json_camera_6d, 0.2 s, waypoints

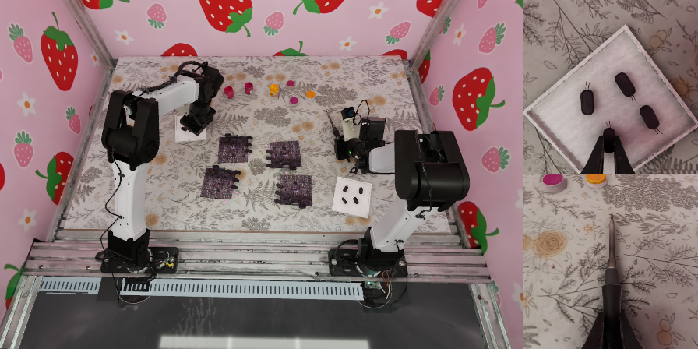R 254 -112 976, -19 -35 92, 96 -24 11, 15. L -218 -154 1003, -27 29 92, 54 -75 39, 9. Camera 832, -2 -46 -89
{"right": {"position": [0.254, -0.112, 0.976], "rotation": [-0.187, -0.906, -0.380, 0.964, -0.243, 0.107], "gripper": 0.015}, "left": {"position": [-0.218, -0.154, 1.003], "rotation": [-0.800, -0.598, -0.049, 0.535, -0.748, 0.392], "gripper": 0.009}}

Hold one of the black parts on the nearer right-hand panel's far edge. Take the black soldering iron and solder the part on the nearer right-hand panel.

{"right": {"position": [0.253, -0.122, 0.957], "rotation": [-0.186, -0.907, -0.378, 0.964, -0.243, 0.107], "gripper": 0.000}, "left": {"position": [-0.216, -0.165, 0.979], "rotation": [-0.793, -0.608, -0.043, 0.549, -0.742, 0.384], "gripper": 0.000}}
